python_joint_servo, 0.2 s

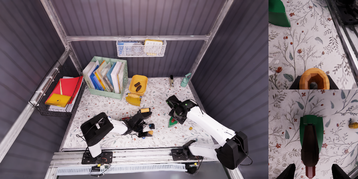R joints 27 70 56 -69 20 71, 215 -260 140, 24 -24 -94, -72 -70 0, 53. L joints -55 102 39 18 32 28, 142 -71 40, -11 -80 -59, -99 13 2, 33. Camera -118 57 883, 63 -2 -78, -4 -100 0
right.servo_j([0.466, 1.221, 0.982, -1.209, 0.346, 1.241])
right.gripper.move(0.053)
left.servo_j([-0.967, 1.779, 0.673, 0.321, 0.564, 0.490])
left.gripper.move(0.033)

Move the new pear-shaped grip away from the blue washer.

right.gripper.move(0.054)
left.servo_j([-0.958, 1.616, 0.805, -0.307, 0.284, 0.621])
left.gripper.move(0.026)
